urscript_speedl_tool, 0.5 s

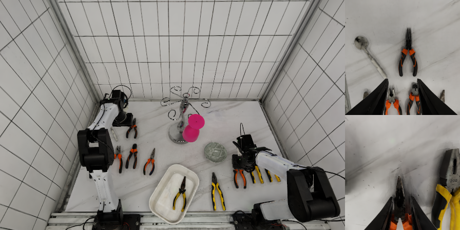R 338 870 394, 4 96 27, 99 -1 -11, 31. L -268 778 593, -1 96 28, 100 1 -2, 54. Camera 884, -1 76 65, 100 1 0

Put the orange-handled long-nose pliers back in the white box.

speedl(in_tool([0.000, 0.000, 0.000, 0.00, 0.00, 0.00]), a=5) # right
rq_move(172) # right
speedl(in_tool([0.013, 0.007, 0.005, -0.01, 0.00, 0.01]), a=5) # left
rq_move(103) # left
